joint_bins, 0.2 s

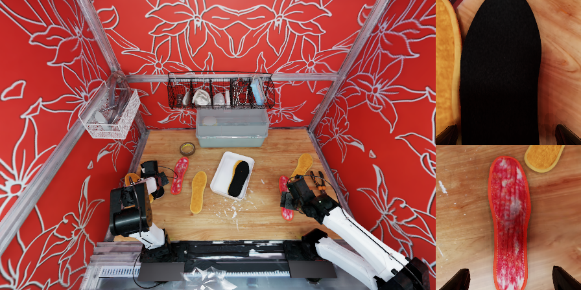R joints 27 48 32 -49 19 33, 194 -269 92, 49 -10 -86, -20 -98 1, 79. L joints 14 91 39 -8 -13 -18, 322 421 21, 41 33 -85, 58 -81 -3, 91. Camera -133 76 886, 64 0 -77, -1 -100 0

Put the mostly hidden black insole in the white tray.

128 128 128 128 128 128 213 128 129 124 133 129 128 239
